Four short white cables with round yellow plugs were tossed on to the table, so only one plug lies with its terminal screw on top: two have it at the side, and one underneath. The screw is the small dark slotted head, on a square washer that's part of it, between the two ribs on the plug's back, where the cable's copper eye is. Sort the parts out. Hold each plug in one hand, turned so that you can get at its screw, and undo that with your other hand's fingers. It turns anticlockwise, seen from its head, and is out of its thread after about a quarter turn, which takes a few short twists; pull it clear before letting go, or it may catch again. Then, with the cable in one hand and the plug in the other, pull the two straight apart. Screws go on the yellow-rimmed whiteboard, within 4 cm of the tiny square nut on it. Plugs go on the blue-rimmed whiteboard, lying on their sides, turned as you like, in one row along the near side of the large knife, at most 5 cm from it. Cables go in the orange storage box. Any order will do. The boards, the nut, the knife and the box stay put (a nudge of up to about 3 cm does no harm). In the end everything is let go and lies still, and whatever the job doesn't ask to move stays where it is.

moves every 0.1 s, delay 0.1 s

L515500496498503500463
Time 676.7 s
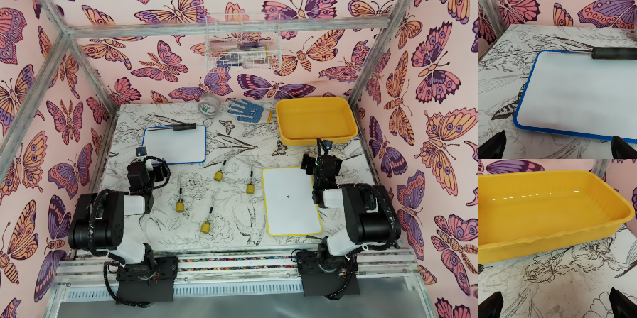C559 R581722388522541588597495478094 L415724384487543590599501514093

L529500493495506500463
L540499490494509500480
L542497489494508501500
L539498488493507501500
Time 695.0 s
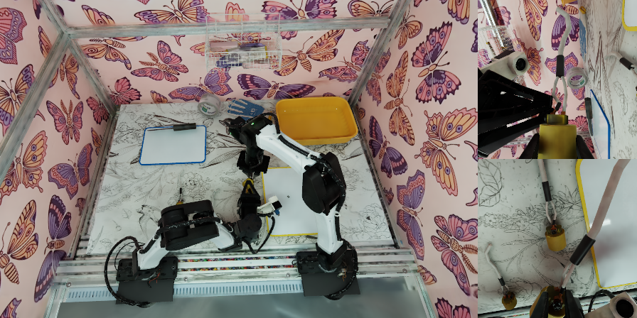C559 R513712359497599489597500475014 L508715355497502600482598497030

R507485497
R508492496498524497500
R507493497497546495500
R505493499498565494500
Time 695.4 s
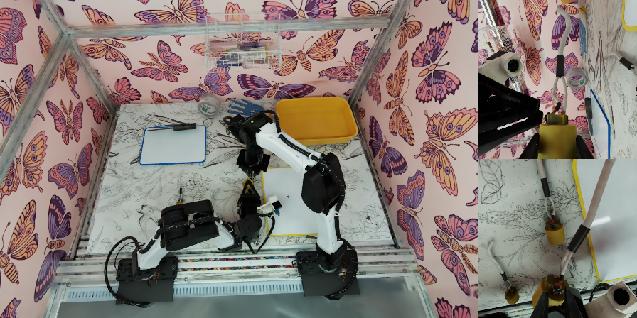C559 R513711359498599487593497462014 L508715355497502600482598497030

R505493500498575493500
R504493501499558495500
R504493501500538497500
R505493501501521499500
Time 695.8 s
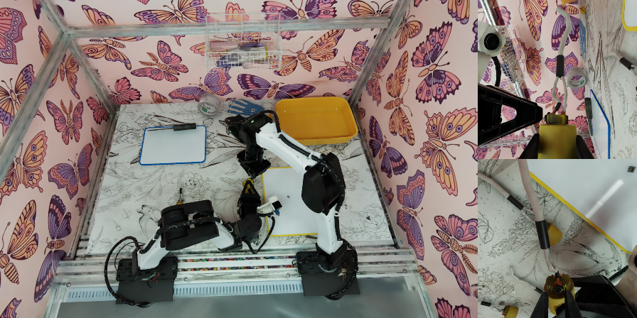C559 R513710358497599487559491420014 L508715355497502600482598497030

R505493502501513499500
R505493501501508500500
R505493501501506500500
R504493501501504500500
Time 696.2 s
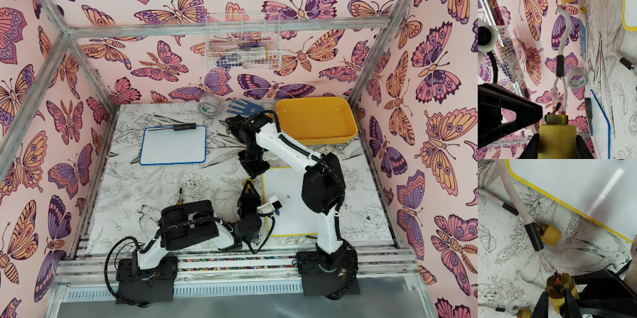C559 R513710358497599487552490415014 L508715355497502600482598497030

R504494500
R503494501
R503496501
R502499501
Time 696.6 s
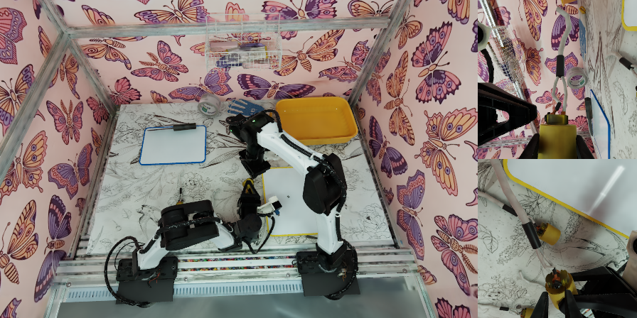C559 R514709358497599487550491414014 L508715355497503600481598497030

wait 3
R500504500
R500507500501500500500
R500510500
R500511500
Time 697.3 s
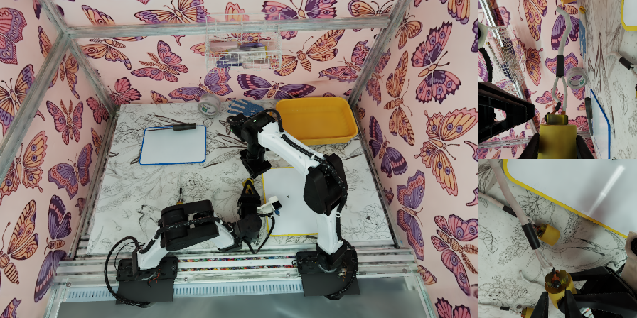C559 R514709358497599487550490414014 L508715355497503600481598497030

R499511501
R498511502
R498510502
R498508502
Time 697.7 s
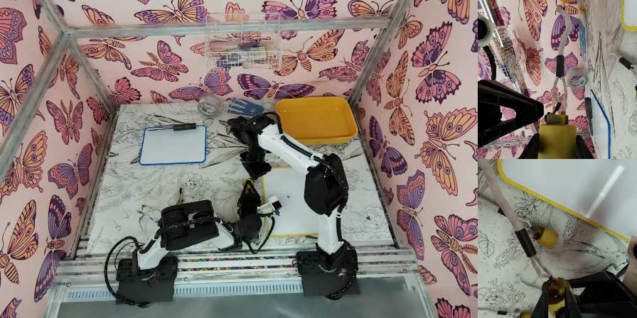C559 R514712357497599487550490414014 L508715355497503600481598497030

R498505502
R499504501
R499504501
R499504501
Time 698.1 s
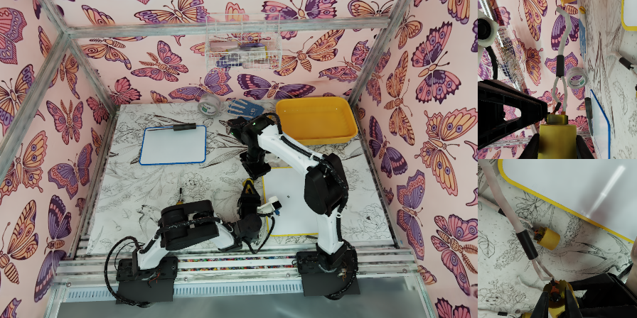C559 R514712358496599487550491414014 L508715355497503600481598497030

R499503501
R499502500
hold
hold
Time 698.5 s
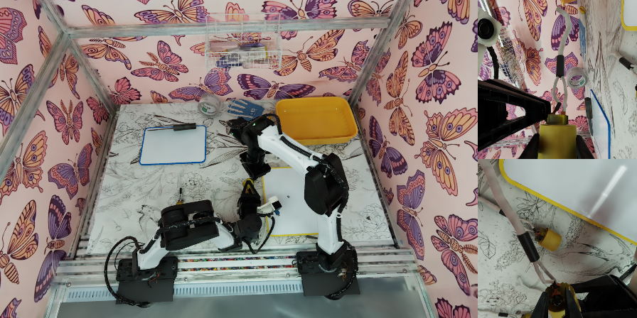C559 R514713358496599488550492414014 L508715355497503600481598497030

hold
hold
R501500500499501500486
R501500500499501500486
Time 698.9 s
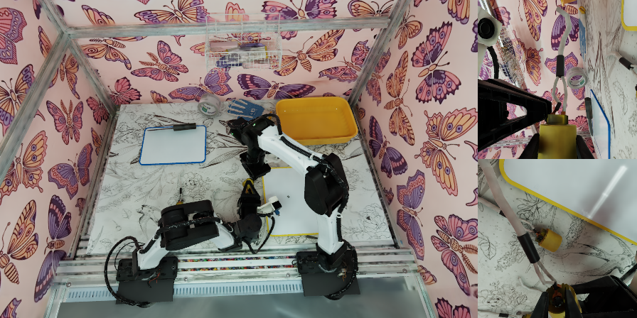C559 R514713358496599488549491413008 L508715355497503600481598497030

R500500500500500500493
R499500499500500500493
R500500500500500500493
R500500501500493501493
R500500501500485502493
R499500501501478502493
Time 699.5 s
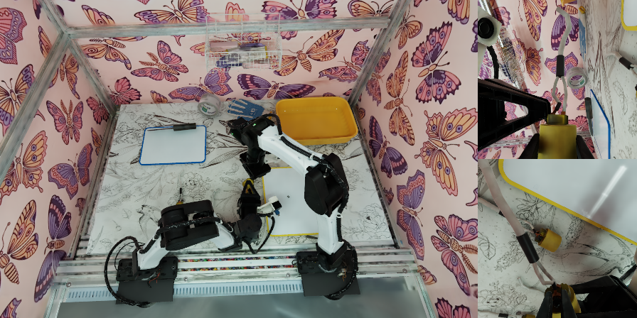C559 R514713358496599488552492415008 L508715355497503600481598497031

R498500501501474503493
R498500501501472503493
R498500501501470503493
R498500501501470503493
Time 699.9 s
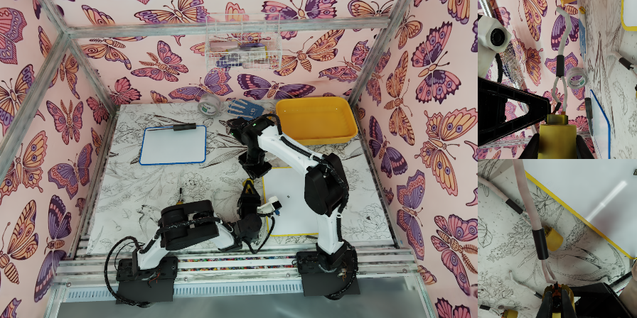C559 R514713358496599489570495429008 L508715355497503600481598497031

R498500501501470503493
R498500501501470503493
R497500501500470503493
R497499502500469503493
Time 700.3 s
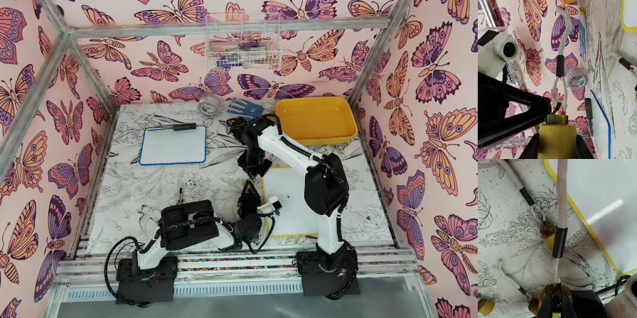C559 R514713359496599489586498450008 L508715355497503600481598497031

R497498501500469502493
R498500501500477501493
R498503500499485500493
R499504500498491500493
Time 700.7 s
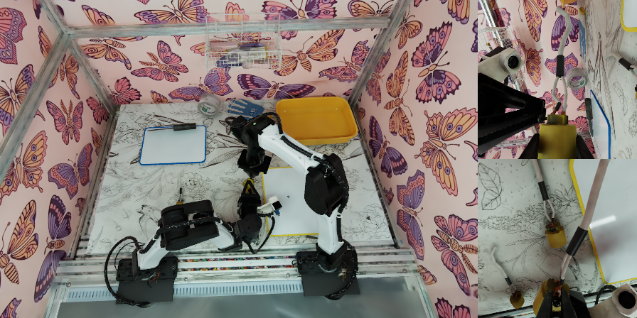C559 R513712359495599490595501469007 L508715355497503600481598497031

R499504501498494499493
R498503501498496499493
R498501501499497499493
R498499502
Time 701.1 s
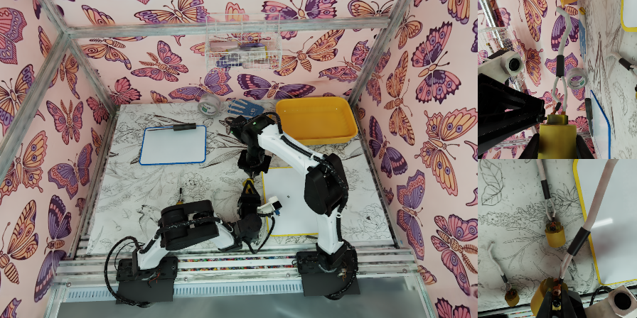C559 R513712359496599489596501473007 L508715355497503600481598497031

R500496501
R500494501
R500494501
R501497500
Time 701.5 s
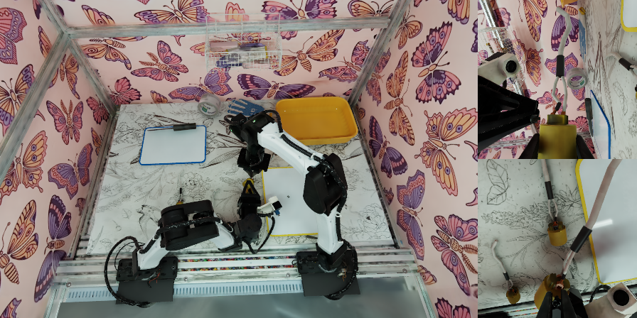C559 R513709360495599490596502474007 L508715355497503600481598497031

R501499500
hold
R500502500
R500503501
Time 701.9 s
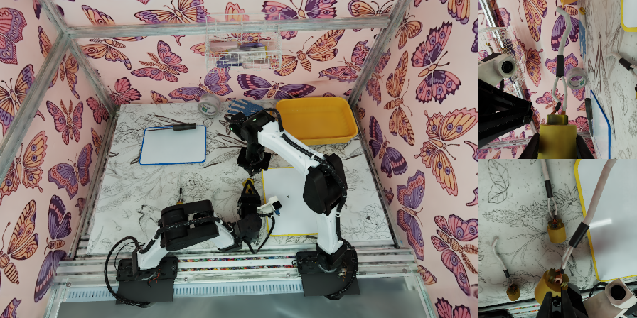C559 R513708359496599489596501474007 L508715355497503600481598497031

R500503501
R500502501
hold
hold
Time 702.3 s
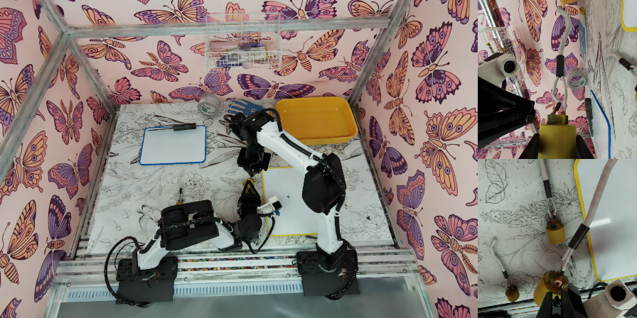C559 R513709359497599488597500474007 L508715355497503600481598497031

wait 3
R512502499500503500493
R523503498500505500493
R535510495500508500493
R540511496502510502493
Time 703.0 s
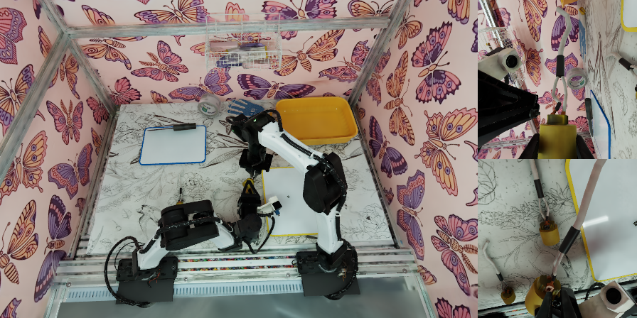C559 R519712358499599485595496470007 L508715355497503600481598497031

R535510497504509503493
R532513499505509504493
R530516500505509504493
R533519499505509504493
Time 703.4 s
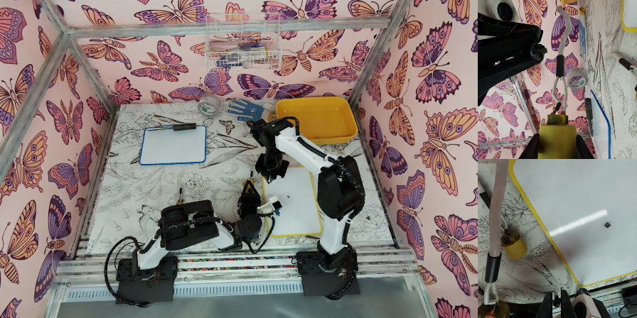C559 R532717355498599484592496460007 L508715355497503600481598497031

R521512501505506504493
R521512502506506504493
R523514502506506504493
R531519497504508503493
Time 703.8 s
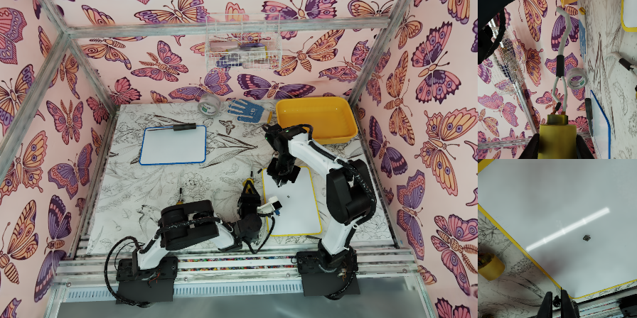C559 R541723354496599486588497453007 L508715355497503600481598497031

R531521498504508502493
R523520500505506503493
R517518502505505503493
R513514503506504503493
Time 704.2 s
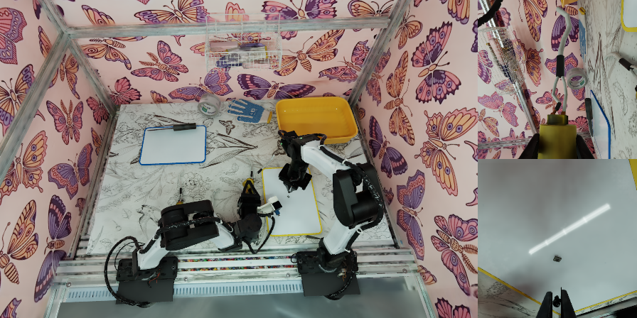C559 R551730352495599485584496446007 L508715355497503600481598497031

R508512504506502502493
R504511503505501502493
R502510503505500502493
R502509502504501502493
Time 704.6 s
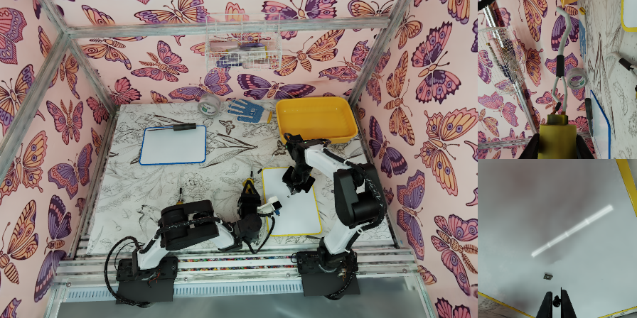C559 R553734353494599487583498444007 L508715355497503600481598497031

R502510501503501501493
R502510500
R502511500
R503510499
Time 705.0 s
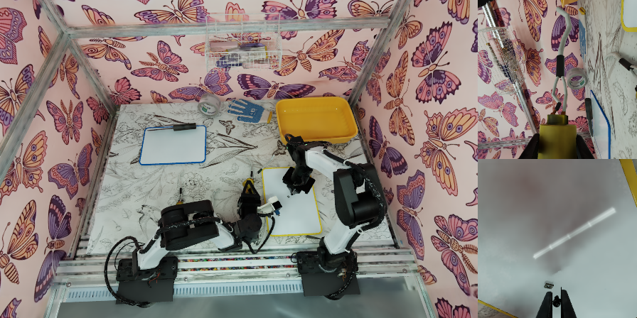C559 R553736353493599489583500444007 L508715355497503600481598497031

R503508499
R502506498
R502506497
R502506497
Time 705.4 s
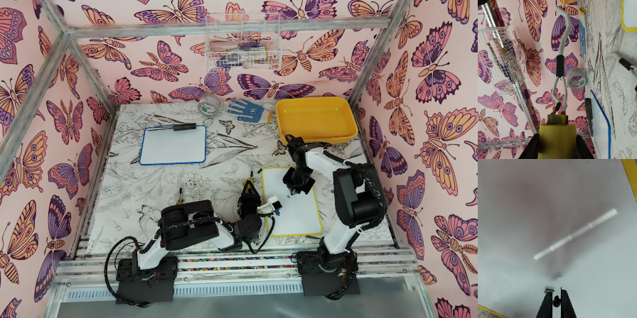C559 R553737354493599490583500444007 L508715355497503600481598497031

R502505497
R502504498
R501502499500501501514
R500501500500501501509
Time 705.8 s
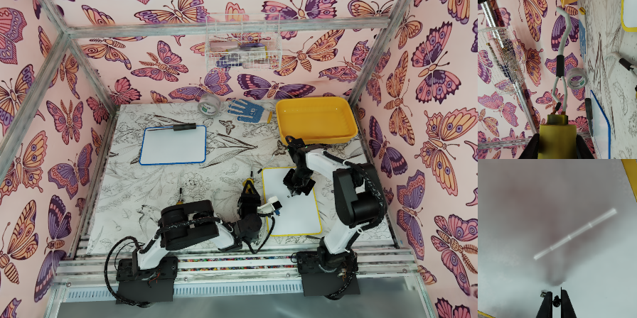C559 R554738353493599490582500443009 L508715355497503600481598497031

R500500500500500501507
hold
hold
hold
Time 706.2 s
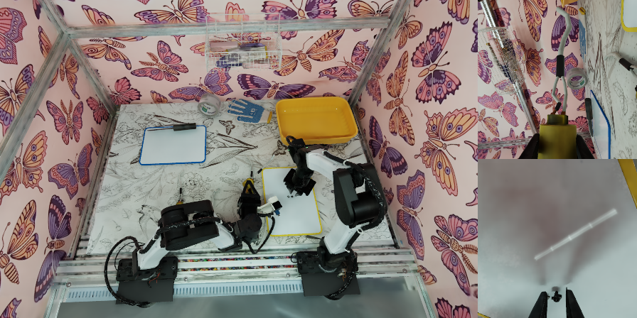C559 R554739353493599490582500443016 L508715355497503600481598497031

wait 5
R495485503501501499500
R491470506502502497500
R479459515505503494518
R469452523509504492518
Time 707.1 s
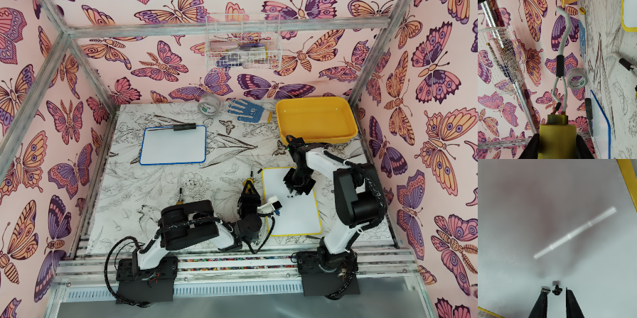C559 R552734355493599490582500443024 L508715355497503600481598497031

R463454526511506489510
R463459526511509486500
R468468524509510485500
R473476522508511485500
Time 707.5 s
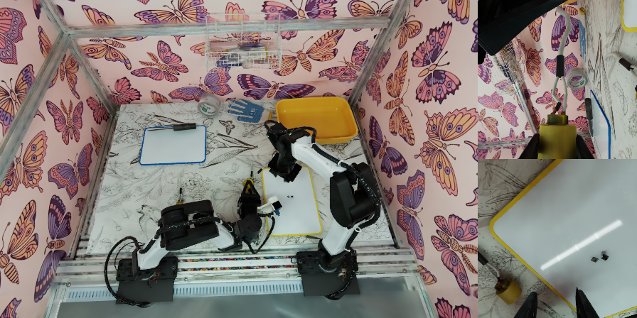C559 R536720364500600504582502443034 L508715355497503600481598497031

R481479518507510486500
R484484516507509487500
R487488514506508488500
R489493511506507489500
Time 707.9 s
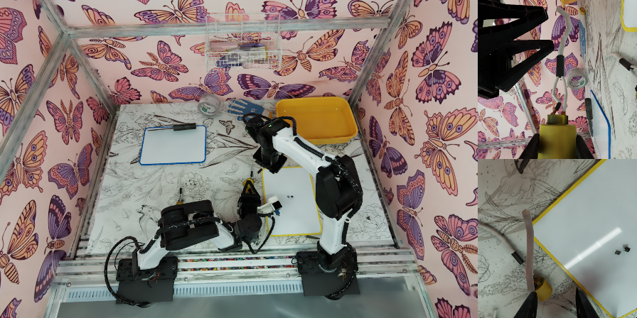C559 R528716370510599510578498438034 L508715355497503600481598497031

R494495508505506491500
R498500505504504493500
R500502503503503495500
R499505503503503496500
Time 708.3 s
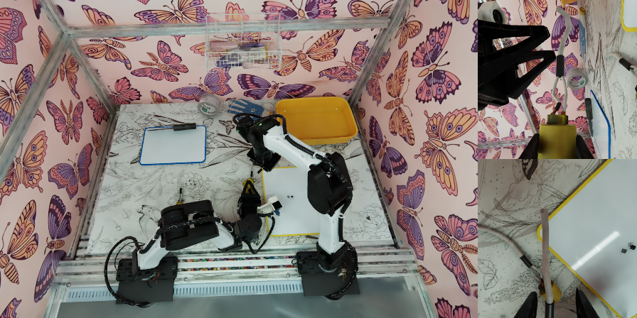C559 R526716371515598511576496435034 L508715355497503600481598497031

R498507503503502496500
R497509503503502496500
R497511503503501496500
R497511503503501496500
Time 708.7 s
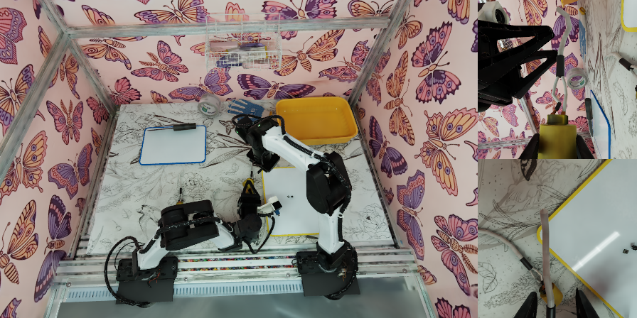C559 R526718371516598511575495434034 L508715355497503600481598497031

R497508503503501497500
R498505503503501497500
R499503503503501497500
R499503503503501497500
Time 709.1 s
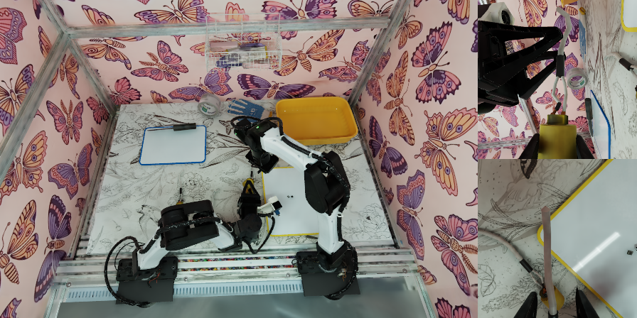C559 R525719372516598512575495434034 L508715355497503600481598497031

R500503502503501497500
R500503502502501497500
R500502501502501497500
R500501502
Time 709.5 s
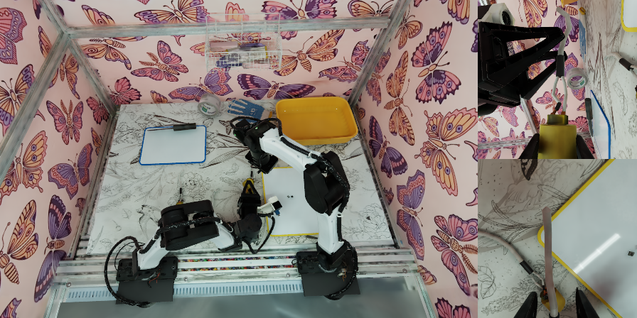C559 R525720372518597513575495434034 L508715355497503600481598497031

R500499502501501499466
R500499502501500500466
R499499501500500500486
R499499502501500501493
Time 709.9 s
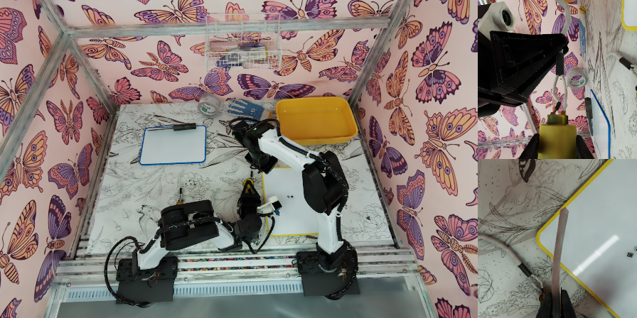C559 R525720372520597513575494434008 L508715355497503600481598497031

R499499502500500501493
R499499502500500501493
R499499502
R499499502
R499499501
R499499501
R498499501
R498499501
R498499501
R499499501
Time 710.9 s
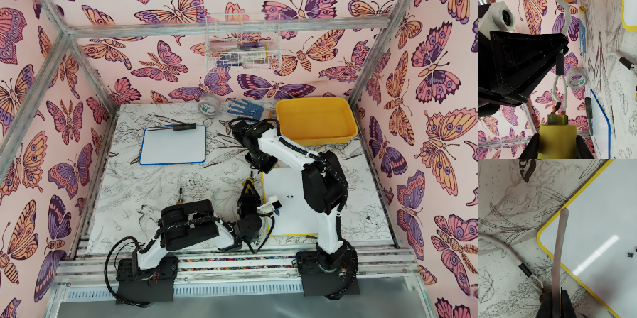C559 R525720372520597513575494434008 L508715355497503600481598497031

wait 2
R498499500
R498499500
hold
L496500497499500501490
L493499494498500502490
L489499491497499503490
L487499488496499504490
R503500501 L486500486496499504490
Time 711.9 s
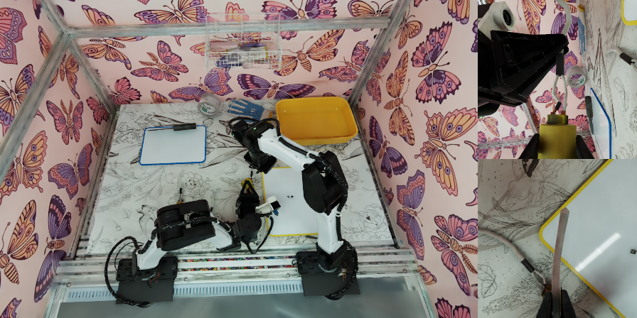C559 R523720371517598512575495434008 L506714354497505600479598495031

R506500503502501497493 L485500485496498504490
R508499505503501496493 L486501488497498503490
R509499506503501496493 L485501489498497503490
R509499507503501496493 L484501489498496503490
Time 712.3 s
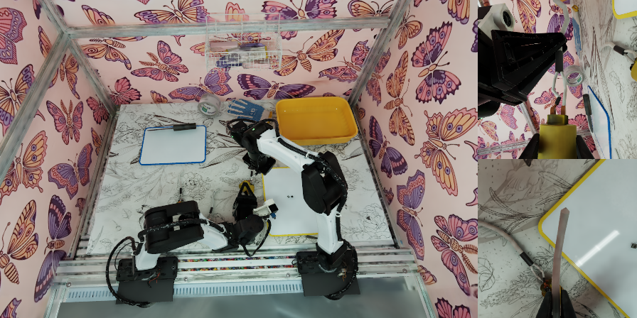C559 R523720370516598511576494435008 L505713351498508600478597491031

R509499506503501497493 L484501489498496504490
R502501497 L485501491498496504490
R495502490496499501493 L484503492498496505490
R494502489496499502493 L484504492498496506490
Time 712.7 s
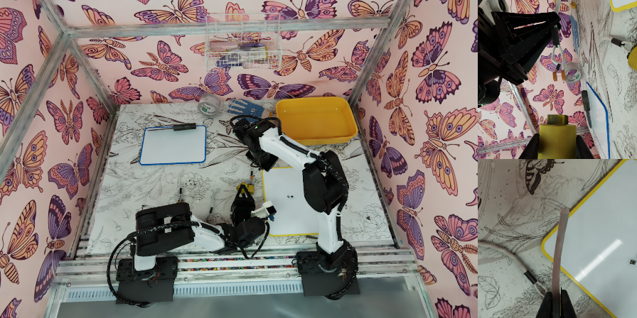C559 R526719375521596517574496433008 L502712349497511599477597489031

R495502490496499502493 L485503493499497505490
R495502490496499502493 L488503495499497504490
R496502491496499501493 L490502497500497503490
R498502493497499501493 L491502498500497503490
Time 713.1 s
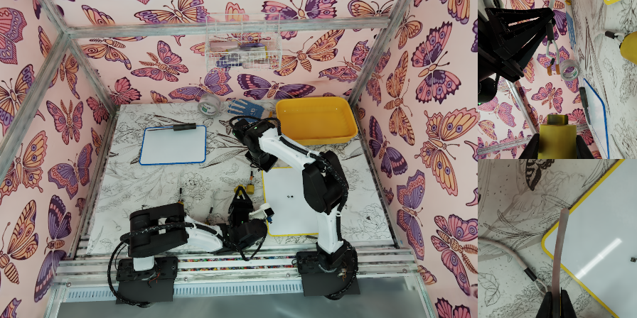C559 R525719373520597515574496433008 L501713347496513599475596487031

R500501495 L493500498501498502490
R501501498 L494499498501498502490
L495498499
L495499499
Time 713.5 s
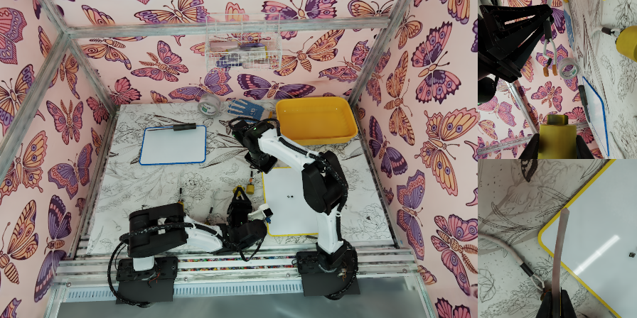C559 R525720372519597513575494434008 L500713347495512599474596487031

L496500499
L497501500
L499501500
hold
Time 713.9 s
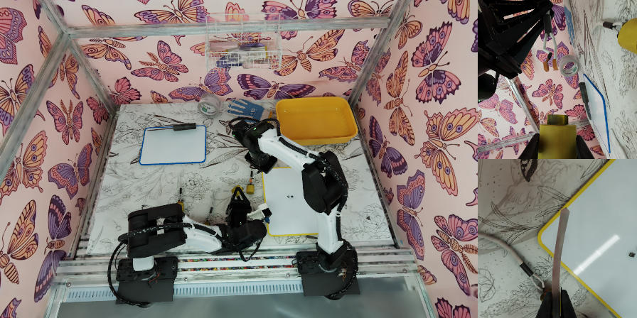C559 R525720372519597513575494434008 L499713347494512599473595487031

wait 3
R509495512502499500493 L495502506499498496490
R518491523503498499493 L490503513499496491490
R526487533503497499493 L486504518498494488490
R520487530504497499493 L489504516498495490490
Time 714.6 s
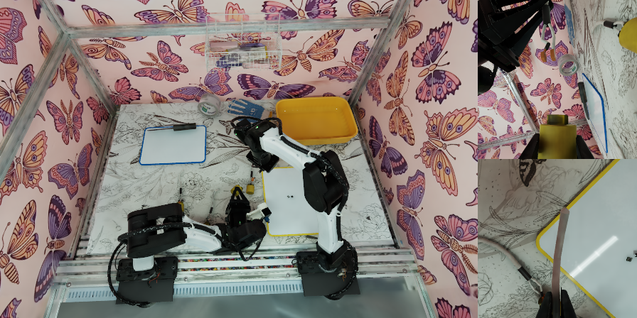C559 R529719375519597513575494434008 L497713349491512599478597486031

R519486533505495499493 L490504517497496488490
R520489533504494497493 L491505518496496486490
R523488539505493497493 L489505522496495484490
R520492533504495497493 L492504518497496487490
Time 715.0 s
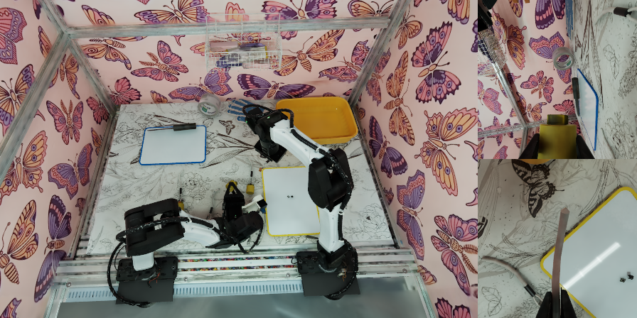C559 R535714384518597518577498436008 L492714354486515598490598483031

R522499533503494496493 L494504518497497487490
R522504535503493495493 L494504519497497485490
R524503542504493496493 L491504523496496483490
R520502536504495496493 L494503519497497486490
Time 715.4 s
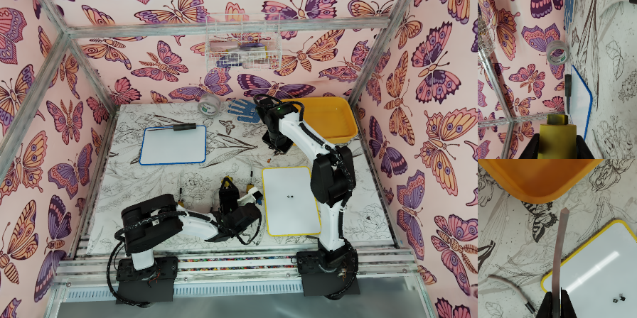C559 R543713392519596520579496439008 L488716359482519597502598481031

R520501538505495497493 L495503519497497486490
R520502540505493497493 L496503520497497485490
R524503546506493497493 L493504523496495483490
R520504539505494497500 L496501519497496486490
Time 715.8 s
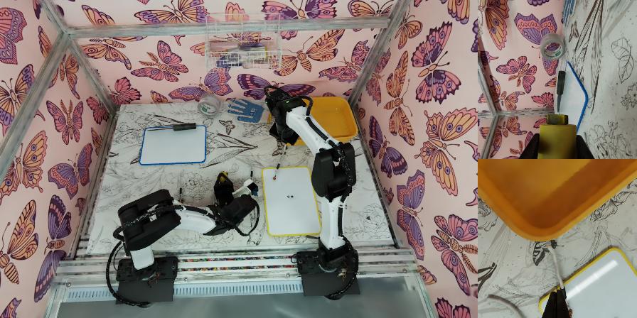C559 R550713401520595524582497443000 L483717364479523595514597479031

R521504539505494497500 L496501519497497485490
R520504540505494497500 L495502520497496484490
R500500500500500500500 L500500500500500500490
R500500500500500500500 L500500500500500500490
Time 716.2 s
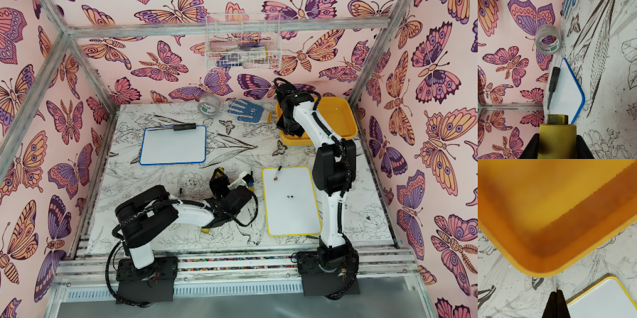C559 R556713409520594527584498445000 L480718368476527593525594479031

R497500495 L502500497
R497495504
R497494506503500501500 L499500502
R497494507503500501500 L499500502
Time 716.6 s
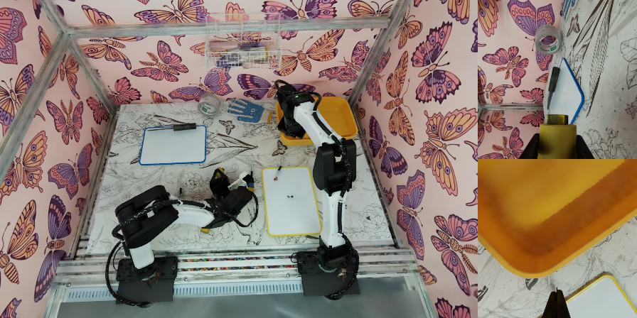C559 R556714406521595523583495445000 L481718367477527594523595478031

R490498494502497502534 L495501509499498495490
R483502481500494504534 L490502516499496491490
R476506469499492505522 L486503522498494487490
R477502478500493506500 L491502518498496488490
R477504482501493506500 L495502518498497486490
